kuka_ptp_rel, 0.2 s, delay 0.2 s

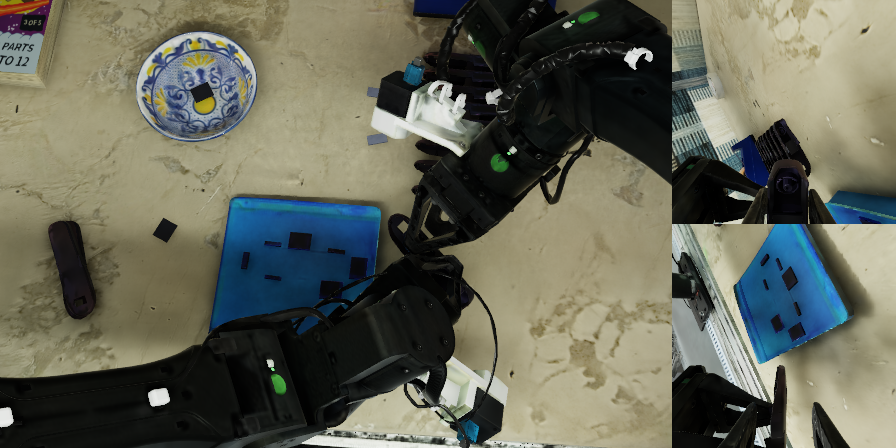R joints 30 107 79 -64 -40 -18, 240 -45 108, -34 56 -76, 59 -50 -63, 39. L joints -70 90 45 3 -23 82, 198 -53 97, 59 -51 -63, -34 55 -76, 27. Camera 3 2 860, 31 4 -95, 1 -100 -4

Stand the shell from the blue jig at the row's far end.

R: PTP_REL {A1 0.24, A2 0.09, A3 -0.36, A4 0.73, A5 0.00, A6 0.38}
R: GRIP(38.2)
L: GRIP(0.0)
